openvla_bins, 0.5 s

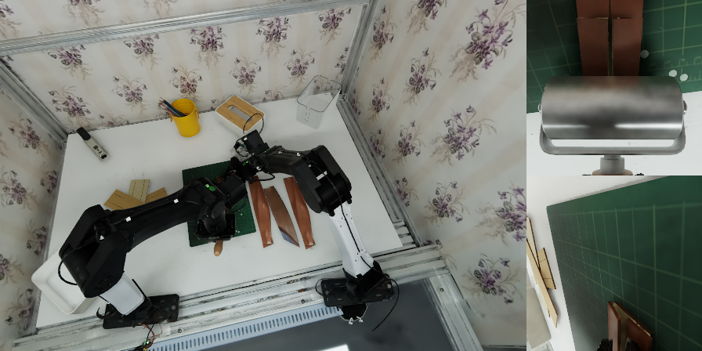R -135 13 986, -79 36 49, 60 36 71, 7. L -127 187 831, 2 60 80, 100 -8 3, 22. Camera 877, -1 -51 -86

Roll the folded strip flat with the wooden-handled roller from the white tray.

128 128 128 128 128 128 20 127 134 136 128 128 128 0
